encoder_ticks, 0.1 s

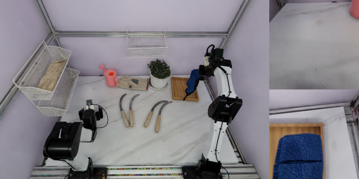R joints -12 134 142 -62 -3 -4, 571 -410 206, 58 -7 -81, -11 -99 0, 9. L joints -1 91 17 52 -16 1, 369 337 77, 90 24 -37, 22 -97 -11, 93. Camera -127 64 887, 63 -1 -78, -1 -100 1
1917,3571,3662,1342,2014,1999,9,2036,3084,2240,2639,1871,2056,93

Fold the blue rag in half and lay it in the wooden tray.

1915,3557,3669,1417,2006,2004,0,2036,3084,2240,2639,1871,2056,93
